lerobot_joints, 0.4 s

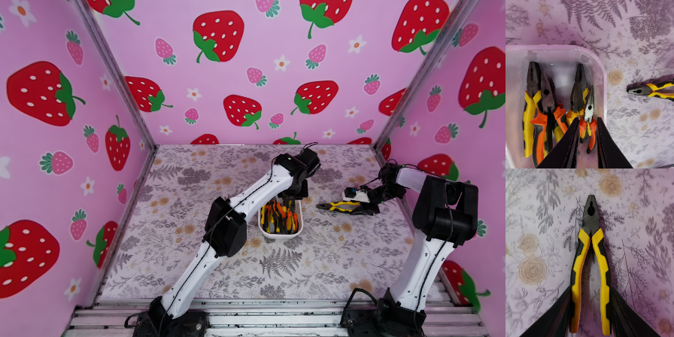R joints -17 125 85 -57 -30 -107, 387 -339 16, 9 50 -86, 100 -7 6, 51. L joints -46 146 145 -72 -3 -42, 389 -86 96, 21 -15 -97, -9 -99 13, 23. Camera -49 63 797, 64 0 -77, -1 -100 -1
{"right_j1.pos": -17.2, "right_j2.pos": 125.1, "right_j3.pos": 85.3, "right_j4.pos": -56.6, "right_j5.pos": -30.0, "right_j6.pos": -106.8, "right_grip.pos": 55, "left_j1.pos": -46.2, "left_j2.pos": 146.4, "left_j3.pos": 144.9, "left_j4.pos": -72.4, "left_j5.pos": -2.7, "left_j6.pos": -41.7, "left_grip.pos": 25}

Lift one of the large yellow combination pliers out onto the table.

{"right_j1.pos": -16.8, "right_j2.pos": 126.0, "right_j3.pos": 84.7, "right_j4.pos": -58.9, "right_j5.pos": -31.3, "right_j6.pos": -107.1, "right_grip.pos": 11, "left_j1.pos": -46.4, "left_j2.pos": 147.3, "left_j3.pos": 145.4, "left_j4.pos": -73.8, "left_j5.pos": -2.6, "left_j6.pos": -42.2, "left_grip.pos": 25}
